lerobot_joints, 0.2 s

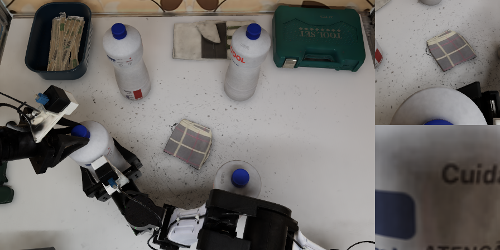R joints 75 134 65 74 39 -8, 246 199 133, 80 59 9, 58 -81 7, 77. L joints 5 63 65 -66 45 48, 243 210 254, 38 -67 -64, -83 -55 8, 30. Camera -1 -2 854, 40 1 -92, 0 -100 -1
{"right_j1.pos": 74.6, "right_j2.pos": 133.6, "right_j3.pos": 65.1, "right_j4.pos": 74.3, "right_j5.pos": 38.6, "right_j6.pos": -8.2, "right_grip.pos": 85, "left_j1.pos": 5.2, "left_j2.pos": 63.2, "left_j3.pos": 65.4, "left_j4.pos": -66.5, "left_j5.pos": 44.8, "left_j6.pos": 48.3, "left_grip.pos": 33}

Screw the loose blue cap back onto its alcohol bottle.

{"right_j1.pos": 74.2, "right_j2.pos": 132.6, "right_j3.pos": 63.4, "right_j4.pos": 78.0, "right_j5.pos": 33.3, "right_j6.pos": -6.4, "right_grip.pos": 66, "left_j1.pos": 7.2, "left_j2.pos": 69.8, "left_j3.pos": 71.9, "left_j4.pos": -78.1, "left_j5.pos": 50.3, "left_j6.pos": 69.5, "left_grip.pos": 15}
